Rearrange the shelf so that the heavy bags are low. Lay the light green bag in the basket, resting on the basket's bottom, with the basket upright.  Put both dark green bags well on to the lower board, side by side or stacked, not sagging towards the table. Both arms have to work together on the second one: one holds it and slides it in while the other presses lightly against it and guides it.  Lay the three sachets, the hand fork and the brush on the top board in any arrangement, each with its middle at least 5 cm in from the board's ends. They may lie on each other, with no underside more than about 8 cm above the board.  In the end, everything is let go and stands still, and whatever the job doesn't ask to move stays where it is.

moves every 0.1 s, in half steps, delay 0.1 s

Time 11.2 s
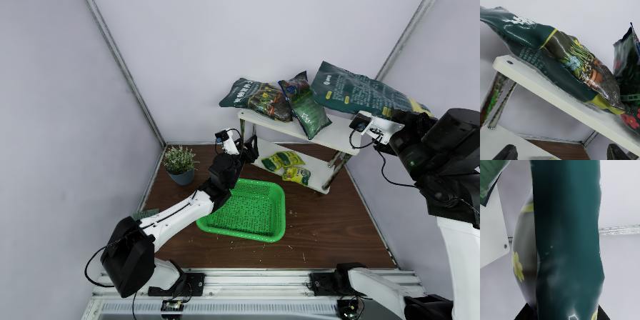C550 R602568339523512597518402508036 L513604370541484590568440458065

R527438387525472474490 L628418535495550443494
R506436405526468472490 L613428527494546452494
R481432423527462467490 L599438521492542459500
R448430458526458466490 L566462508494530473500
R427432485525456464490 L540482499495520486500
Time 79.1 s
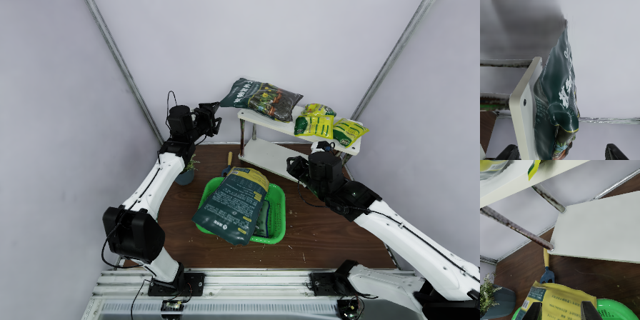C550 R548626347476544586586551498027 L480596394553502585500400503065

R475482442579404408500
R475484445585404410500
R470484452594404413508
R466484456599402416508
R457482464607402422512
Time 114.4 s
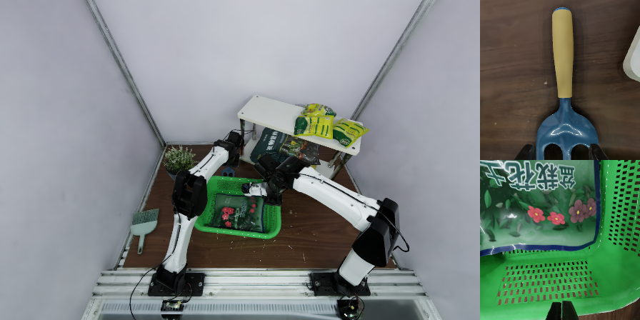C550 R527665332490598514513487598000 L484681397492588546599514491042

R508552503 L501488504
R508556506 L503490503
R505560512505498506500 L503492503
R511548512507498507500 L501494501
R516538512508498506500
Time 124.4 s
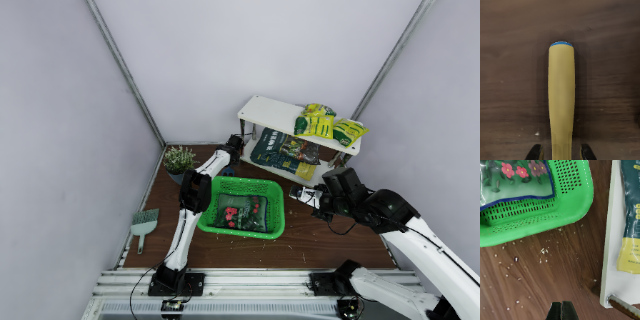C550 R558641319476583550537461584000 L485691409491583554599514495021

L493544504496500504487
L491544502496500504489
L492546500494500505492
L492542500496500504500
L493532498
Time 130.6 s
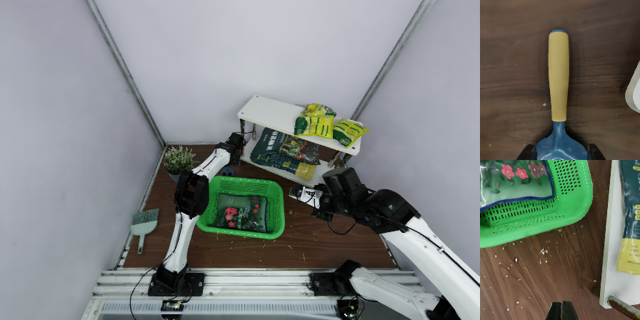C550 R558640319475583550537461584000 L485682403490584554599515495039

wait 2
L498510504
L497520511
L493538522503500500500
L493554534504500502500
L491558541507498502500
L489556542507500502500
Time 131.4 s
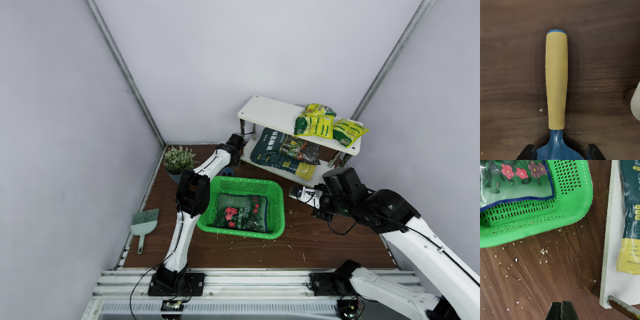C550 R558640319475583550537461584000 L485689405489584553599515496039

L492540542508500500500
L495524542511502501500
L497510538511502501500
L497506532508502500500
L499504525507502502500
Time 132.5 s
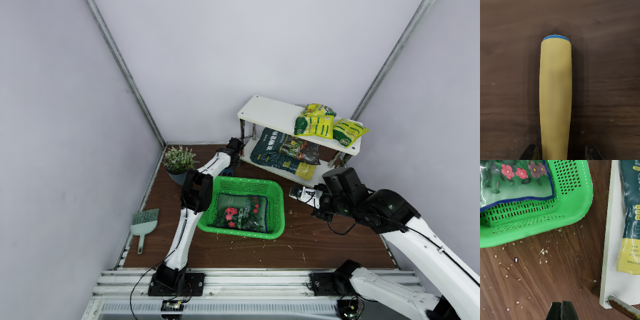C550 R558640319475583550537461584000 L483696410489583555599515496032

L497502508503500500484
L498500504501500501484
L500498503501500501487
L499498501501500501488
L499498501500500500492
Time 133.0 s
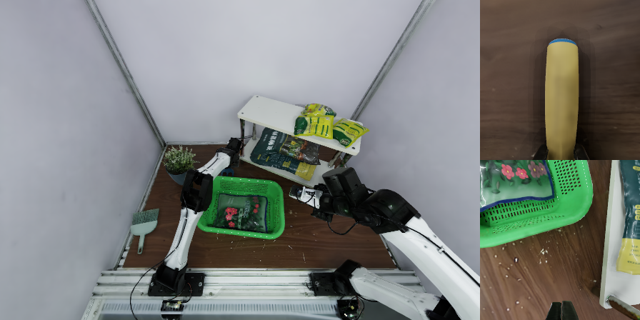C550 R558640319475583550537461584000 L483697411489583555599516496019

L499498501500500500492
L499500499500498500492
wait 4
L499492499
L499484499
L499462499507500499490
L499440499513500499490
L496414496524500500490
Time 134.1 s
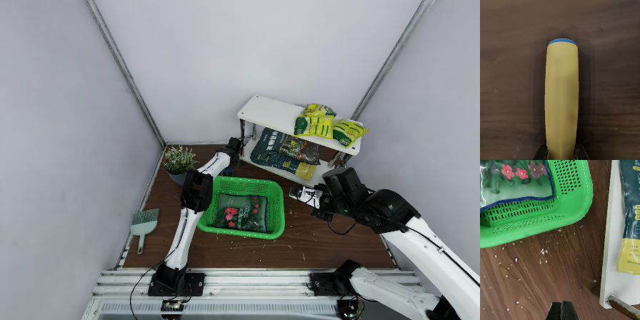C550 R558640319475583550537461584000 L483697412489582556599516496019

L496380496536500498490
L497346497543502497490
L501318507548502494490
L505306509546502494490
L506312500541502495490
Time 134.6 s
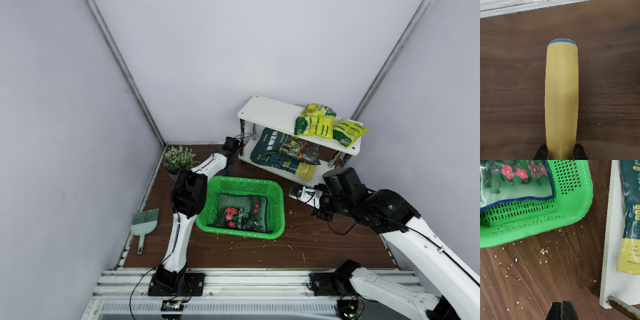C550 R558640319475583550537461584000 L479680410487572568599517501019

L506328492537504496490
L504342483531504499490
L502364482526504499490
L504380483523504498490
L504412486517504498490
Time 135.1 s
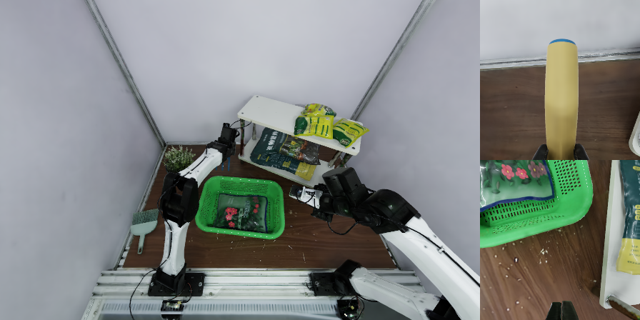C550 R558640319475583550537461584000 L479657410488560579599516503019

L508434488513504499490
L509446489511504498490
L509450489511504498490
L509450489511504498490
L509450489511504498490
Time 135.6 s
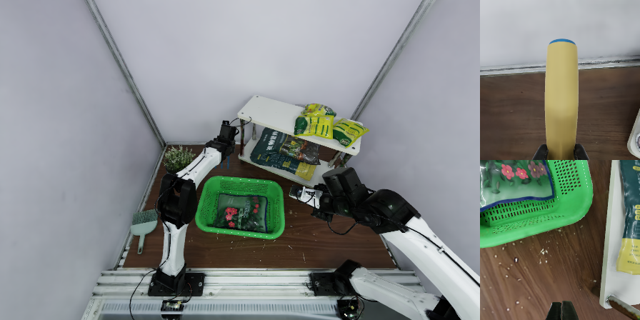C550 R558640319475583550537461584000 L479655409488559580599516503019

L508452490510504496490
L504462496509502498490
L500482500
L500506500
L500516500
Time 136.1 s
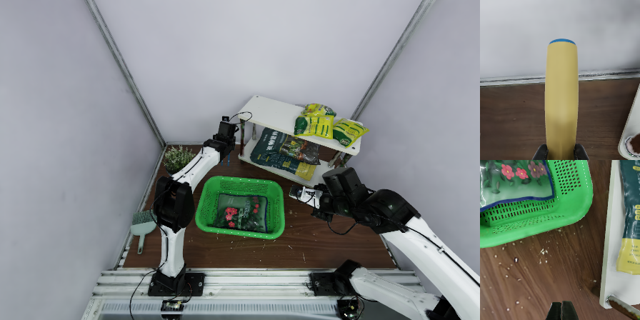C550 R558640319475583550537461584000 L480646408490554584599515503019

L500516500
L501512501
L501512501
L501510501
L501510501
L501510501
L501510501
L501510501
L500502482493508504490
L498492462490516507490
R491498511511488501514 L497476425485530513490
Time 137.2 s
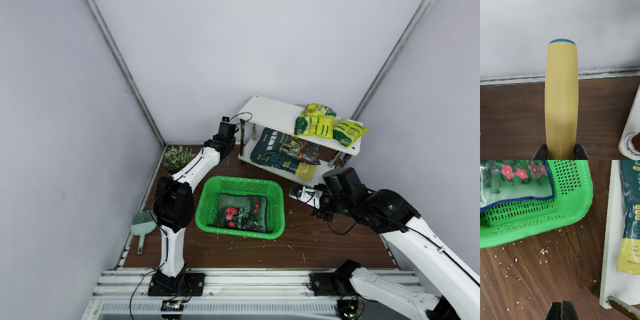C550 R558640319475583550537461584000 L480649407490556582599517501019

R479494522520476501507 L494448392484542515490
R467492535533462500506 L495414375488554516490
R460492542540452502500 L501398373491560516490
R452490546547446501507 L510420383489566521490
R448482550552442504506 L518452392485570525490
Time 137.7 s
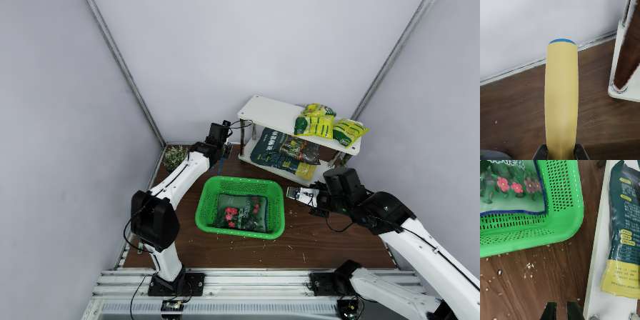C550 R554640325465575556522448583009 L479636387506562578592527472019

R441476551556440506509 L526484404482574527490
R441472554559438506506 L530500411482574527490
R436470552562438509509 L533498420487576525490
R435470553563440510506 L534486424492576521490
R434472552565440512509 L536478433498576518490
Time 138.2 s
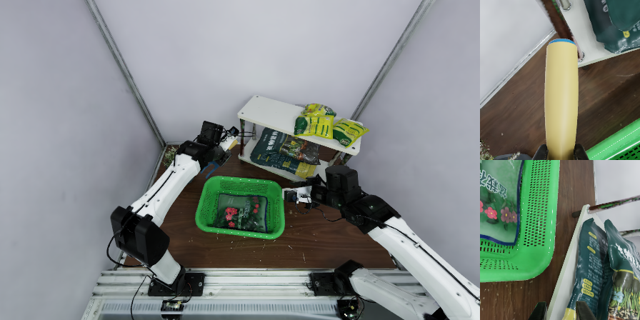C550 R545638335443555561500425567023 L485636373525572565566537435019

R434470549566442513506 L539470438501576516490
R435466548569444516509 L543462443505578514490
R435462545570446518506 L543464446506578513490
R437460543573448521509 L544474447505578514490
R438458542574450522506 L544488447502576514490
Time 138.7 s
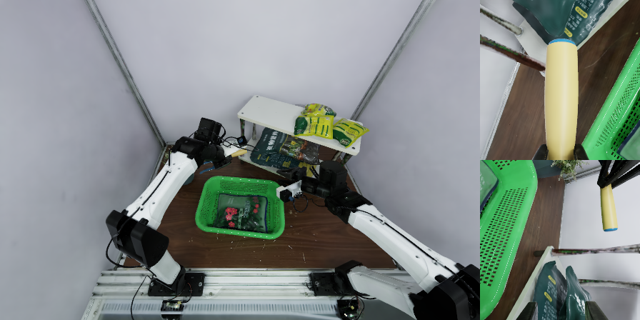C550 R534637346421529554491407537036 L491631365541574553528545415019

R446458533568456522507 L541498453501568513490
R455458525563462522500 L535504455498558510490
R474460507547474517500 L525502464496540504490
R487464498533484510500 L520498471496526498490
R498468491522492507500 L514496477496516496490
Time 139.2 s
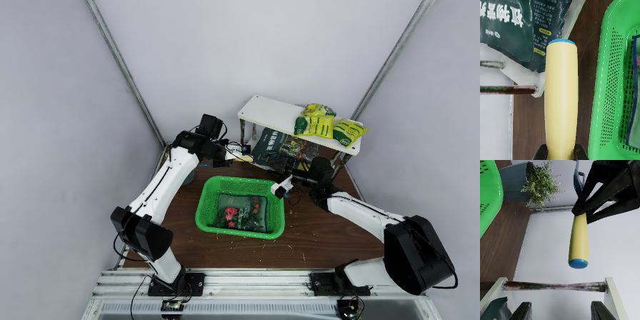C550 R526634353409506541498400508043 L495632361547578541499548412019

R499480493514496504500 L512494481495512494490
R502490496507498502500 L511494482495510494490
R503498497 L511494482495508494490
L509494486495506494490
L506494492496504496490
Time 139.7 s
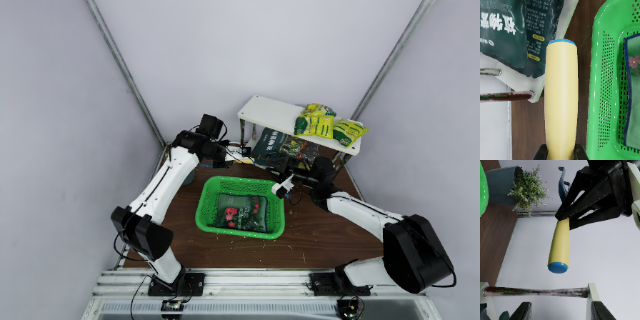C550 R525631352408501540500400502043 L495632359550578538496546411019

R501504499 L504494496
R500506500
R501506499 L500504500
R501506499 L499506501
R500506500 L499504501
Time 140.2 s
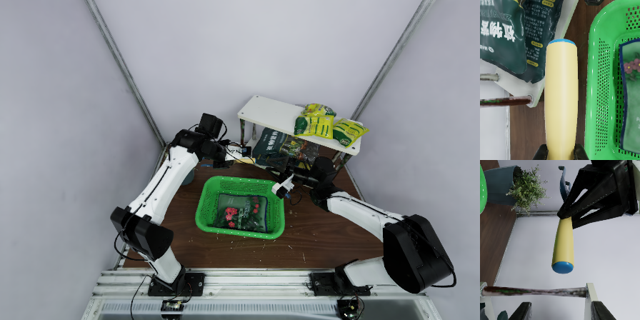C550 R526631352408501540499400502043 L496630358552577537495546411019

L499504501
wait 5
R490500504
R476500506500502503500
R455496513500502506500
R434494519500504508500
R428488527501504510500
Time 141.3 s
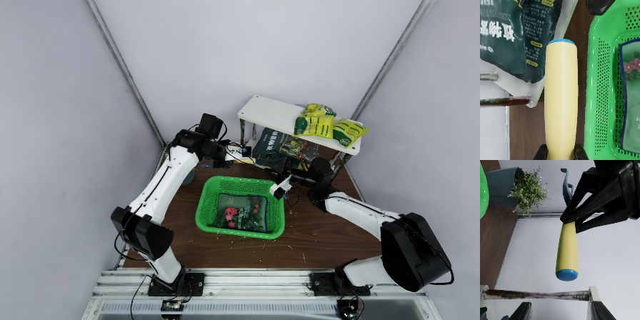C550 R521633352408502539499400504043 L496631358552577537495546411019

R430474533504508513500
R442466534505508512500
R450468531505506509500
R463472528504506507500
R470476524503504506500
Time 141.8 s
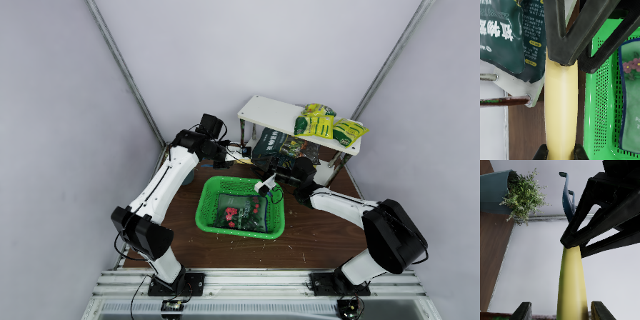C550 R510632356409499540502400503043 L496631358552578536495545411019

R479482516503504506500
R484484512
R488486508501502504492
R488484508501500504492
R488484508501500504484
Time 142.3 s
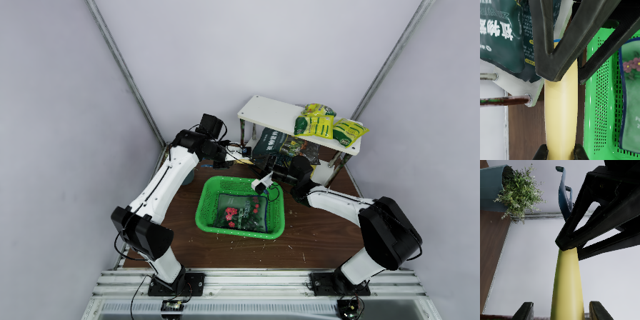C550 R508632357409499542502400503036 L496631358551578536495545411019

R488484508501500504484
R491488505501500504484
R494492503500500503485
R496492501500500503492
R497492500500500503492
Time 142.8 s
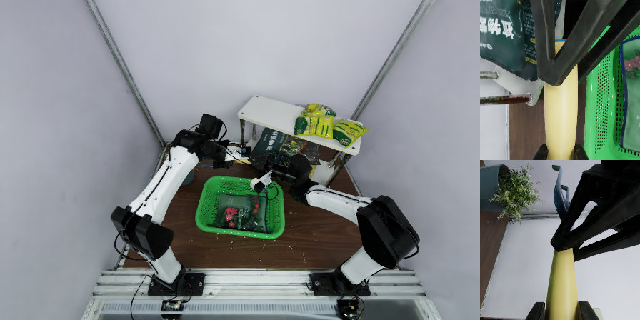C550 R507631358409498542503400502023 L496631359551578537495545411019

R497492500500500503492
R497492500 L504498499
R497492500 L504498499
R499492499 L504498499
R499494499 L504498499
R499494499 L504498499
R500494500 L504498499
R499494499 L504498499
R500494500 L504498499
R500494500 L504498499
R500494500 L504498499
R499494499 L504498499
R500494500 L504498499
R500494500 L503498497
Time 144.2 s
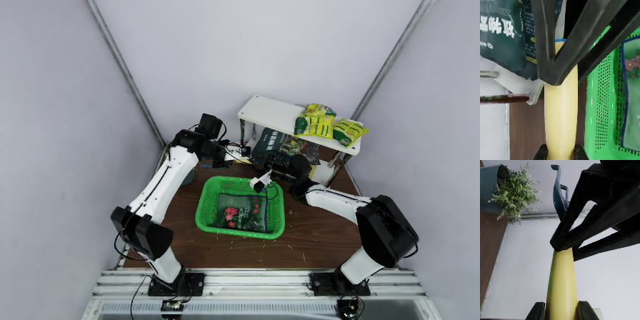C550 R507631358409497542504400503023 L495631359551578537496546411019

R499496499
hold
hold
L503500497500502500522
L503500497500502500522
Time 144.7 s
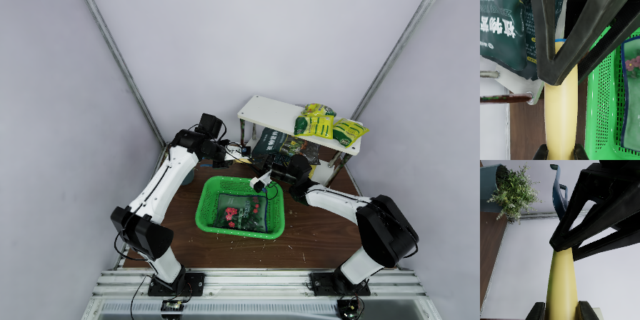C550 R507630358409497542505400504023 L496631359551577537495546411024

L500500497500500500516
R511514503502502493490 L485502508
R512522505499502493490 L481502509501494501500
R511522503499502493490 L481502509501494501500
R510520502499502493490 L477492502
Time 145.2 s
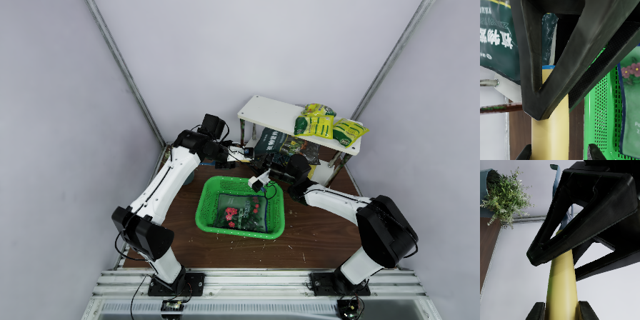C550 R505627357409494541507400501023 L498630358553577536494546411040

R507520502497500494490 L475480490
R504518499 L464458475
R502512496 L452434462
R502506496 L433420447500494500500
L420422432497488497500
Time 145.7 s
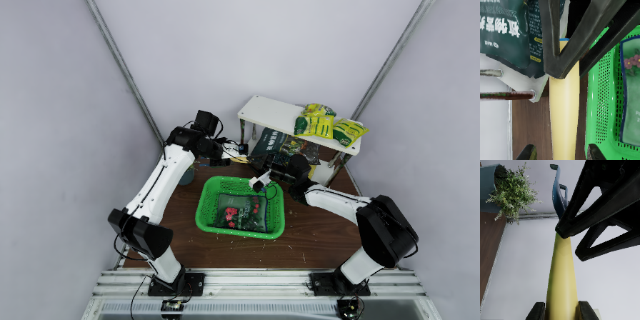C550 R506630358409497542504400503023 L491624358551577539497547412040

R500496497 L400456415493470490500
R500496497 L387482410492454485500
R504476499503506500490 L379512410491440478500
R510458499501514499490 L382518429496432474500
R521422500502528496490 L383522444500428473500
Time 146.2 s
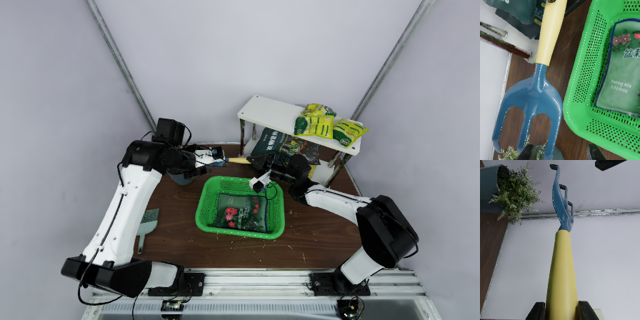C550 R507630358410499543503400504023 L467622341543575550527542413040

R530392503502540496490 L384524451501428472500
R532374509502554496490 L383524454504428472500
R532370517499564496490 L385526450506428471500
R535398527492574497490 L389532449509432471500
R541426536487580498490 L394538448509436471500
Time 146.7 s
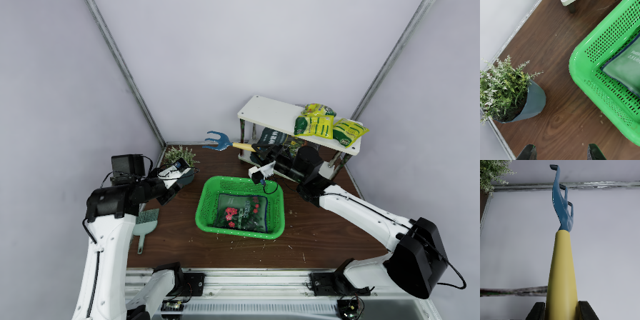C550 R511606357425498566503400500023 L440630330523569568572535440040

R545452541484586501490 L399550448509442471500
R547460544484588503490 L405558451510448472500
R550460544487588506490 L415572453511456474500
R547464546488590511490 L423576456513462475500
R547478546489590512490 L430584461515468478500
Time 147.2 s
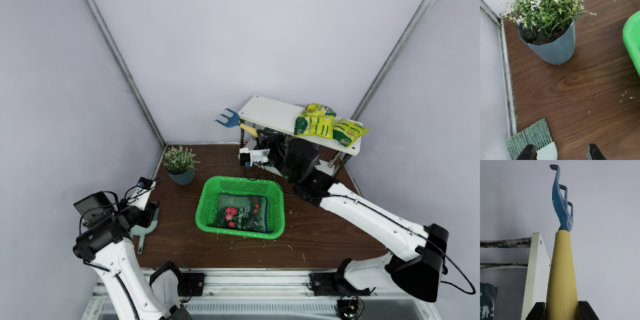C550 R516596363463503593504400504023 L417645318502565576596520480040

R547482544491588514490 L433586464515472481500
R553486544492588518490 L437590466515476484500
R557484543495586521490 L434590468516476488500
R561496550494578527490 L431592468516476488500
R564514556494570527490 L428594468515476489500
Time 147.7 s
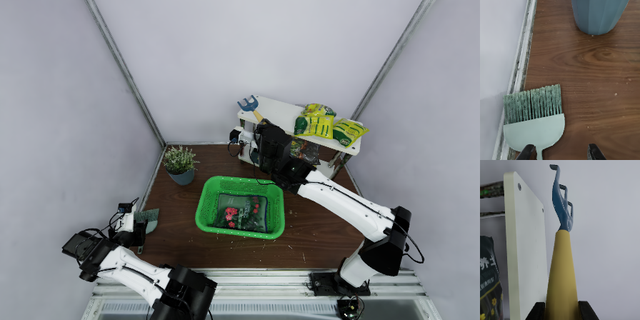C550 R522593373510506599514401504023 L402666308491561578600505508040

R560534561492552526490 L436574474514480495500
R560548567493540525490 L446556482513484499500
R552556561493528522490 L468524494511494506500
R538556554496520522490 L483504502510500508500
R518552535498512518490 L497496505508502506500
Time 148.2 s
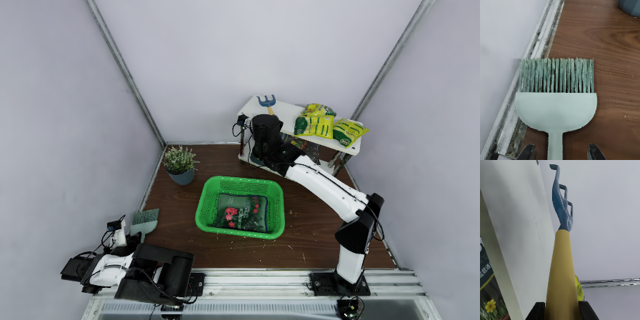C550 R533600385533514593527404504023 L391678303484559579598499521040

R503546521499506514490 L504498504505502503500
R495536510502502511490 L510500502
R491538508501500507490 L510502502
R490522504504500507490 L510500502
R493510501 L507500502
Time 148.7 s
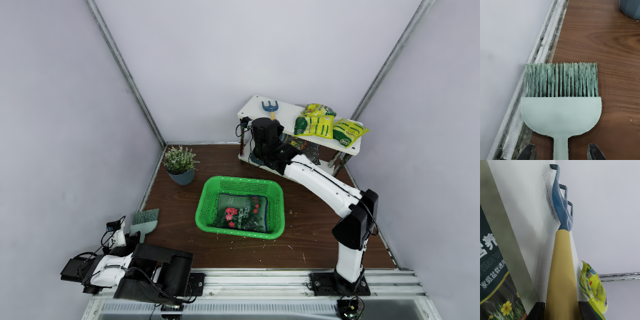C550 R535607387535516592532406504023 L391678304484557581598500520040

R494508500 L506498500
R494506500
R494506500
R497506500
R499506501
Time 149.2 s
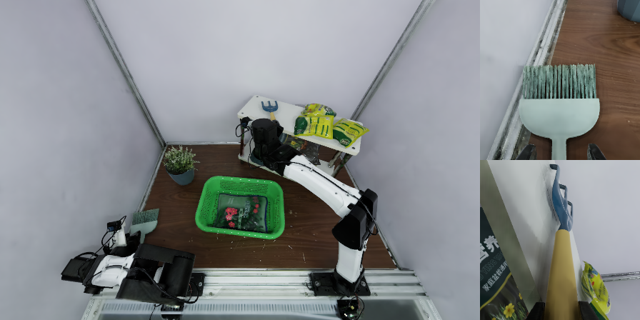C550 R534607387535515592533406503023 L392678304484556581598500520040

R499504501
R499504501
R499504501
hold
R499504501
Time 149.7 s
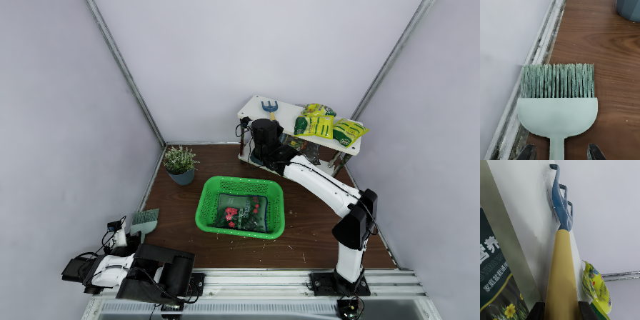C550 R534607388535515592534406503023 L392678304484557581598499520040

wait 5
R500504500499500499520 L499512499
R499502499499500499520 L497522497
R500502500499500499514 L493542495
L488556492
L486560494
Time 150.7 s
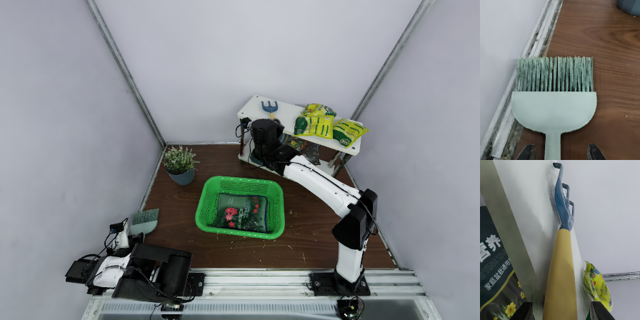C550 R535608387535516592533406504041 L393684303486558580598496520040

L483556496501500507500
R494496487 L479540500502502511500
R489492475 L477532502504502513500
R480488451 L479520503502502514500
R475484428 L484516503502502511500
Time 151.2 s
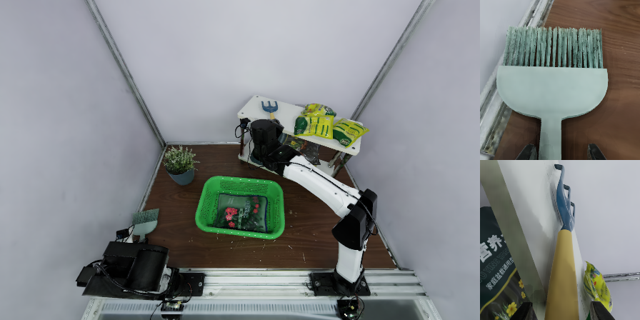C550 R532609386534516593533406505041 L393695302486558580598495521040

R482474408 L487506504501502510500
R496458396505506503500 L490502504501502507500
R538456393508508506500 L493500504
R575460395508510506500 L494500503
R607470404505510506500 L497502503501500501492
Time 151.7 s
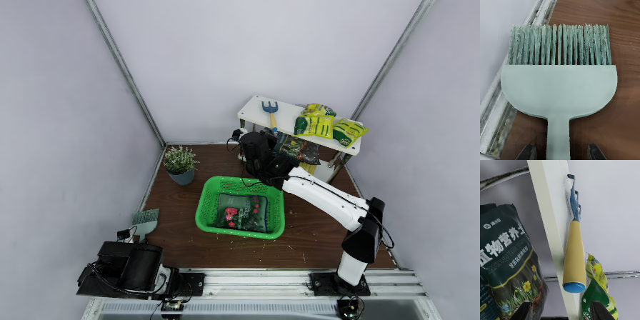C550 R529609369532517593530405508041 L391695302484558580598499520040

R618468413508510509500 L497502503501500501492
R622476417507508507500 L497502503501500501484
R620484421507506505500 L497500503501500499484
R619486426507506505500 L499500501501500499484
R614486430505504506500 L499498501501500499487
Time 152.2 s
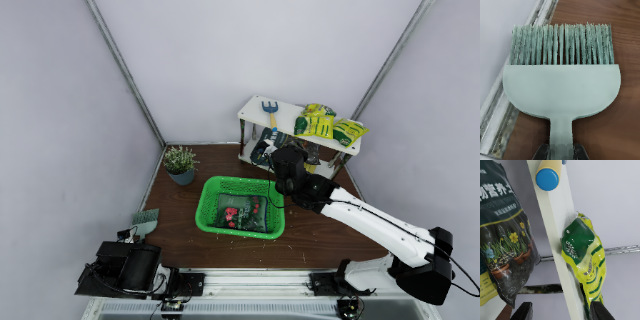C550 R552607352535517592531405505041 L391696302484557580598499520017

R594486440505502506500 L499498501500500500489
R578490449 L499498501500500500490
R545498470 L500498500500500500494
R522504486 L497498500500500500494
R507504496 L500488500500500500494
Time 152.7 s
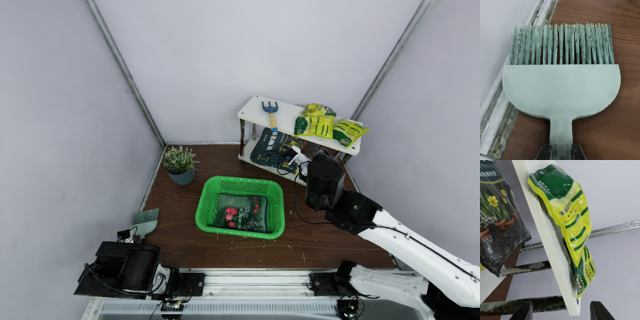C550 R565605343535515592535406502041 L391696302484557580598499520016

R504506496 L499478501
R506504497 L501454501
R506504497 L500432503
R506500497 L512412511
R504496496 L529406517
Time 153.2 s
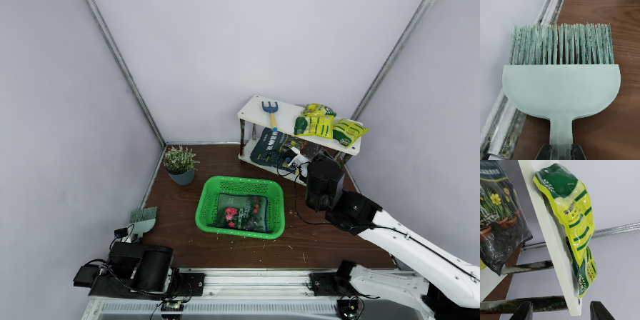C550 R565606343535516592533406503041 L390687302482556581598503520016

R504496496 L541410519500500492490
R503496497 L544414517498498489490
L536434510496494487490
L528448507494494487490
L516474499492492488490
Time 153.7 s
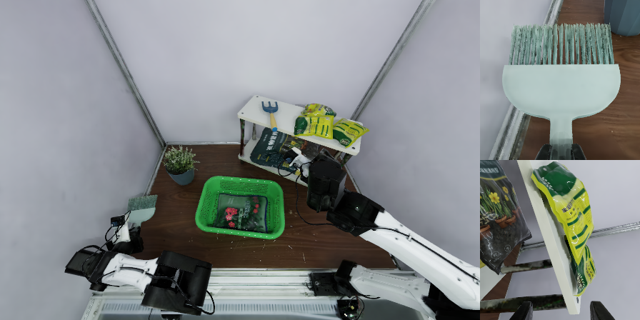C550 R566605343535515592534406503041 L397669307484554583598502518016

L504490496492494491490
L499498493495494497490
L495496494496496501490
L493494495496496504490
L492494497496496504490
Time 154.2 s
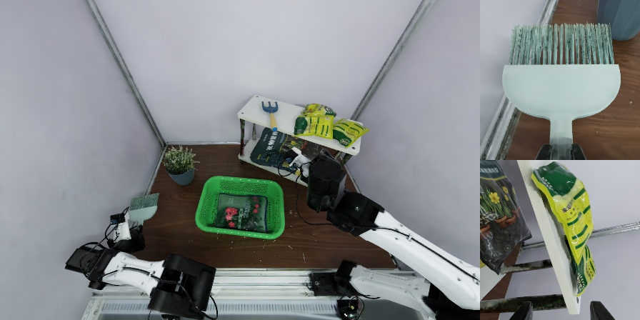C550 R566605343535515592534406503041 L399669307486556582598496519016

L492492497497496505490
L493492498497498505490
L496494498
hold
hold
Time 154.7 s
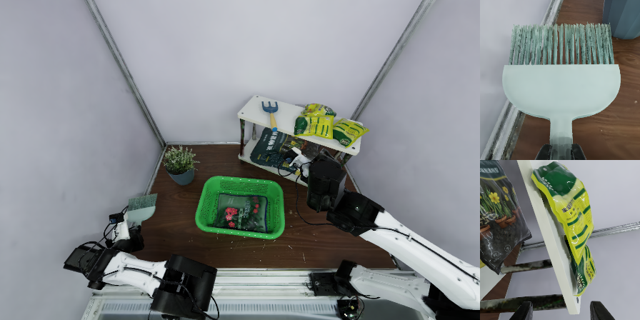C550 R566605343535515592534406503041 L398668307483557581598499521016

hold
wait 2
L514482509503504500490
L529464517504508502490
L551430530507514502490
L565410536508518500490
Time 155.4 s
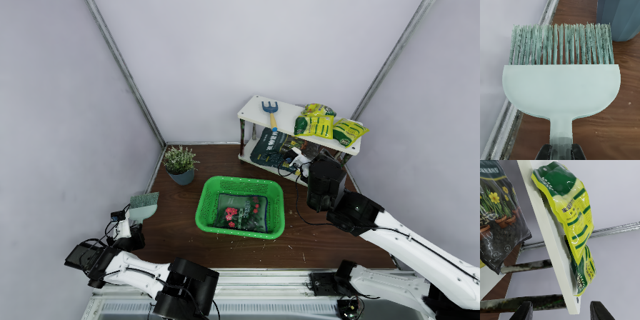C550 R566605343535515592534406503041 L402663309486555582599501516016

L576400539509518495490
L579404540508516490490
L581408540506514489490
L579410540505512488490
L574412544506510489490
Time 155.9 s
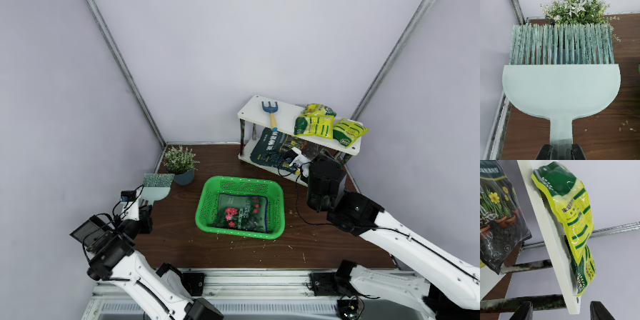C550 R566605343535515592534406503041 L420640319502548588600504495016

L568412546505508490490
L565418552506504492490
L562416560507502493490
L562418568510500496490
L558416577513498496490
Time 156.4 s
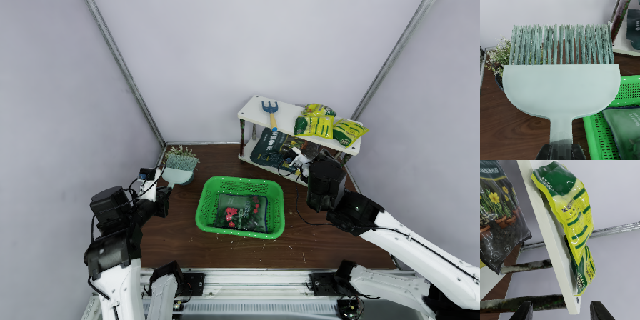C550 R566605343535515592534406503041 L442624327522546586597500475016

L561416583516496497490
L563416588519496497490
L570416590521498497490
L574414592523500496490
L579416593524502494490
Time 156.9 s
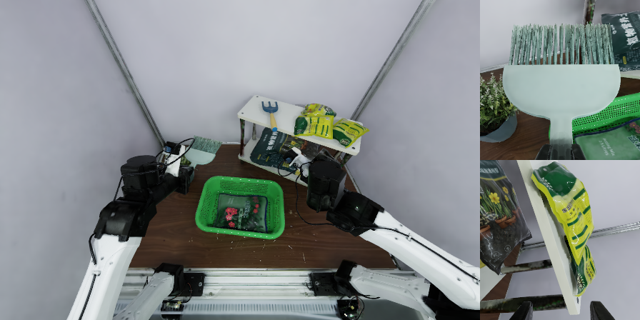C550 R566605343535515592534406503041 L462614342532546583593499464016

L583412589526504493490
L587408588526506490490
L590410588526508490490
L592414590523508490490
L594420590523510490490
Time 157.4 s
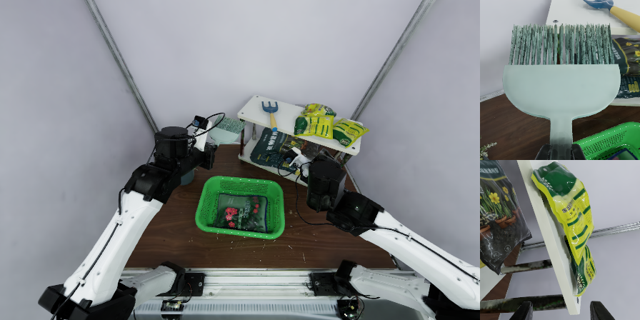C550 R566605343535515592534406503041 L482602357543539582589500454016

L590430594520508490490
L586442595519508491490
L577460600516504491490
L571472600515502492490
L563488600513500494490
